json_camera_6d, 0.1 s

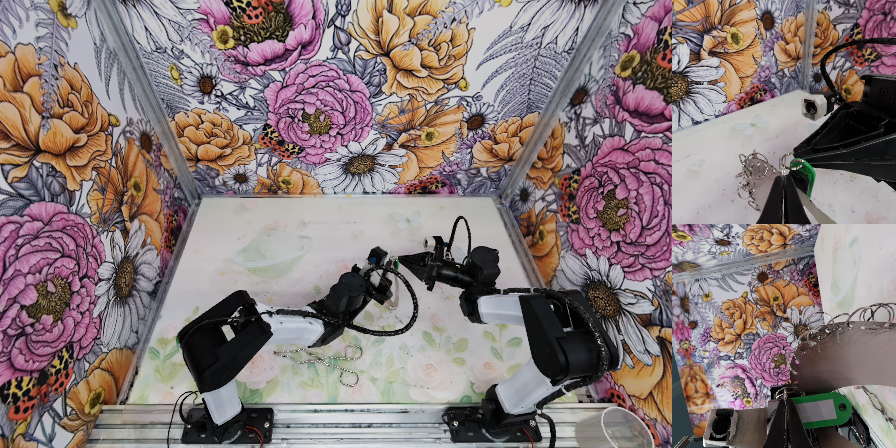R 170 91 832, -94 -25 23, -5 77 64, 1. L 130 103 829, 63 -50 59, 77 49 -41, 3. Camera 886, 0 -65 -76
{"right": {"position": [0.170, 0.091, 0.832], "rotation": [0.338, -0.585, 0.737, -0.051, 0.771, 0.635], "gripper": 0.001}, "left": {"position": [0.130, 0.103, 0.829], "rotation": [0.077, -0.712, -0.698, 0.769, 0.487, -0.413], "gripper": 0.003}}

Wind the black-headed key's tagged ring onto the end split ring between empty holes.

{"right": {"position": [0.170, 0.092, 0.832], "rotation": [0.328, -0.581, 0.745, -0.057, 0.775, 0.629], "gripper": 0.000}, "left": {"position": [0.129, 0.102, 0.825], "rotation": [0.009, -0.657, -0.754, 0.769, 0.486, -0.415], "gripper": 0.000}}
